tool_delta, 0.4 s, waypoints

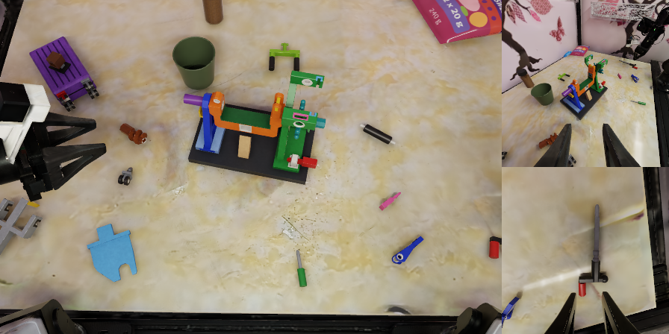R 422 634 182, 12 97 20, 96 -6 -26, 32. L -216 478 254, 85 29 44, 46 0 -89, 37. Camera 712, -1 91 41, 100 1 0

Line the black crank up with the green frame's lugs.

R491516526496500501501 L499500500500499500499
